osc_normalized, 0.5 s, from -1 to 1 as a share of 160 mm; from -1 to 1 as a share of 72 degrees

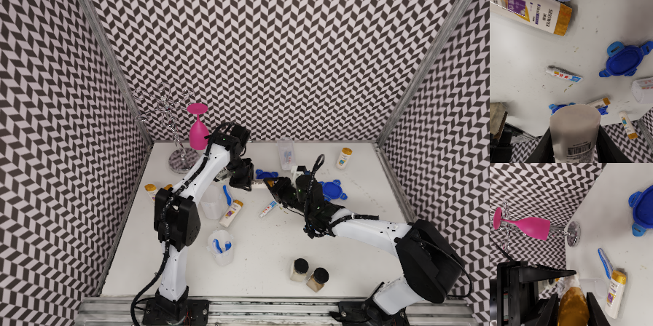R 366 11 188, 69 65 -32, -7 -37 -92, 24. L 378 76 165, 4 -38 -93, 99 -13 10, 40. Camera -112 75 887, 63 2 -78, 1 -100 -2

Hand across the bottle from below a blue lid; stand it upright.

[-0.002, -0.002, -0.006, 0.000, 0.000, 0.000, 0.55, 0.012, 0.101, 0.468, -0.029, -0.151, 0.014, -0.32]
